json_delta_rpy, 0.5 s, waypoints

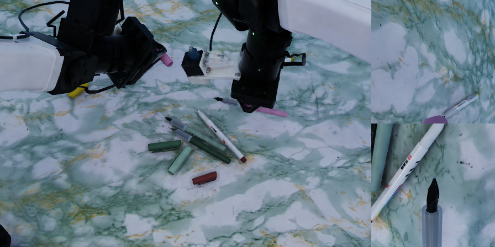R 301 -60 73, -4 3 -100, 99 -15 -4, 10. L 380 105 90, 59 -49 -64, 35 -55 76, 17. Camera -109 9 707, 49 5 -87, 10 -100 0

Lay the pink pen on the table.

{"right": {"position": {"x": -12.0, "y": 15.1, "z": 17.3}, "rotation": {"roll": 1.2, "pitch": 11.6, "yaw": -20.3}, "grip": 0.00}, "left": {"position": {"x": -16.5, "y": -24.5, "z": -1.9}, "rotation": {"roll": -8.8, "pitch": -0.9, "yaw": 5.1}, "grip": 0.00}}
